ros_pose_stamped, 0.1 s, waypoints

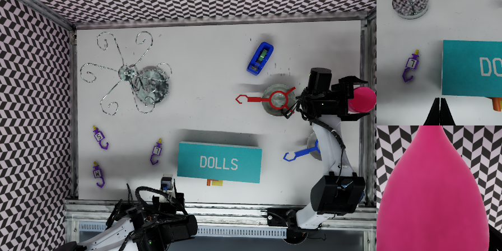R 442 -480 148, 5 -98 -21, 100 5 0, 93. L 161 141 156, 65 -4 -76, -5 -100 1, 0. Camera 377 -4 1071, -2 10 -99, -1 -100 -10
right_pose: {position: {x: 0.4417, y: -0.4796, z: 0.1480}, orientation: {x: 0.535, y: 0.565, z: -0.433, w: 0.455}}
right_gripper: {position: 0.0931}
left_pose: {position: {x: 0.1609, y: 0.1410, z: 0.1557}, orientation: {x: 0.937, y: -0.019, z: 0.349, w: 0.014}}
left_gripper: {position: 0.0000}

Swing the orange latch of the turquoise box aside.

right_pose: {position: {x: 0.4264, y: -0.4655, z: 0.1504}, orientation: {x: 0.532, y: 0.570, z: -0.434, w: 0.450}}
right_gripper: {position: 0.0934}
left_pose: {position: {x: 0.1249, y: 0.0474, z: 0.1298}, orientation: {x: 0.938, y: 0.000, z: 0.345, w: 0.025}}
left_gripper: {position: 0.0004}
